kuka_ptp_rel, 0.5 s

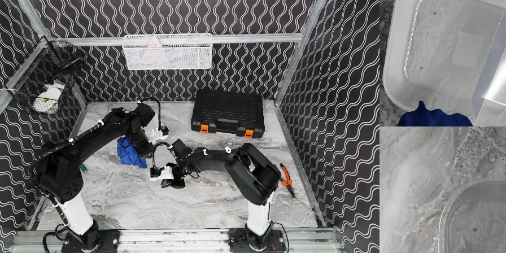R joints 47 104 59 -19 -35 -49, 199 47 57, -18 65 -73, 97 25 -2, 6. L joints -30 103 87 -65 4 30, 315 115 132, 9 -12 -99, -86 -51 -2, 50. Camera -156 -72 869, 64 1 -77, -1 -100 -2

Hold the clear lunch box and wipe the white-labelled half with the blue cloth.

R: PTP_REL {A1 -0.20, A2 0.16, A3 0.11, A4 -0.31, A5 -0.45, A6 0.31}
R: GRIP(0.0)
L: PTP_REL {A1 16.27, A2 -20.17, A3 -31.52, A4 28.08, A5 12.17, A6 -2.34}
L: GRIP(12.0)
